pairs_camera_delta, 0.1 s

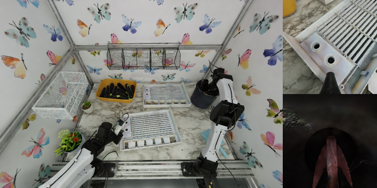R 538 -18 875, 19 32 93, 93 25 -27, 17. L -134 258 734, 46 0 89, 78 48 -40, 0. Camera 802, 0 -63 -77

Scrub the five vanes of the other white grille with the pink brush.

R: position x=+0 y=-4 z=+14 rotation rx=+1.6 ry=-3.1 rz=+0.1 grip=-17 | L: position x=-3 y=+7 z=+2 rotation rx=-1.5 ry=-1.0 rz=+0.4
